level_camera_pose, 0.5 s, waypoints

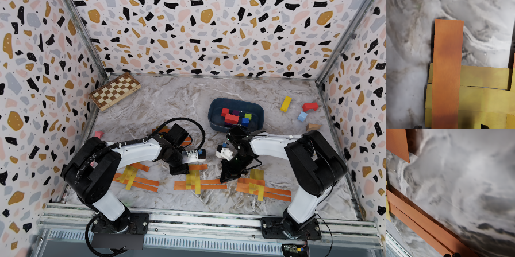R 101 873 313, -49 81 -31, 79 57 23, 0. L -45 864 363, 39 92 3, 14 -3 -99, 40. Camera 893, -2 84 54, 100 2 0
R525718328451581469579557523000 L489716341539592503514497401040

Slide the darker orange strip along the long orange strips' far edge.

R528722327451581468579557523000 L490720342539592505515499401042
